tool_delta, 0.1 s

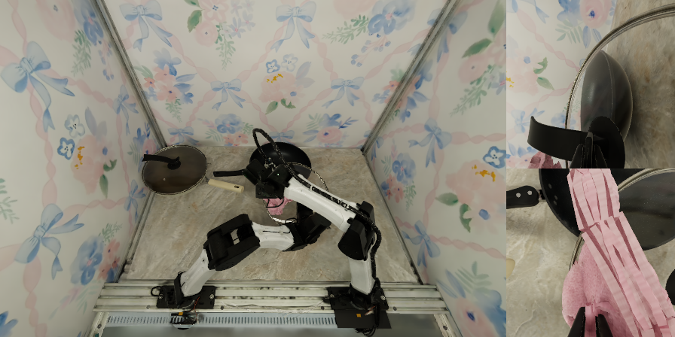R 72 698 462, 6 85 53, 100 -5 -3, 8. L 216 732 448, 11 19 98, 13 97 -20, 7. Camera 882, 1 77 63, 100 -1 0

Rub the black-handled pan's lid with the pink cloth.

R512510437507508499492 L496499506500499499493
